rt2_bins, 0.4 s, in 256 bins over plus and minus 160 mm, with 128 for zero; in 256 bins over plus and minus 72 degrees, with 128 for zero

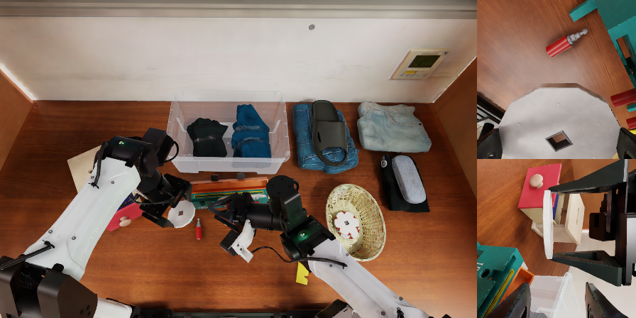R 245 33 205, 20 91 -36, 20 32 93, 34. L 255 130 172, -18 -29 -94, 87 -49 -2, 73. Camera 60 -15 820, 47 -1 -88, 0 -100 1

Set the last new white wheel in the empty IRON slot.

0 129 127 128 128 128 128 161 128 128 128 128 128 128 88
